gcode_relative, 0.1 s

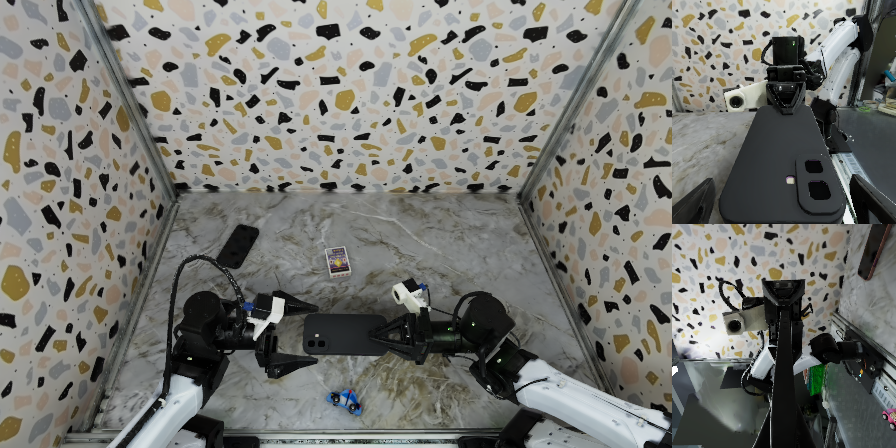R 145 -20 254, 1 100 -1, -2 -1 -100, 8. L 151 98 254, 0 -100 0, -100 0 0, 91. Camera -138 62 889, 65 -1 -76, 0 -100 1

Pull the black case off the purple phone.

T1 G91 G1 X0.0 Y0.0 Z0.0 A0.0 B0.0 C0.0 S0.0
T2 G91 G1 X0.0 Y0.0 Z0.0 A0.0 B0.0 C0.0 S92.4
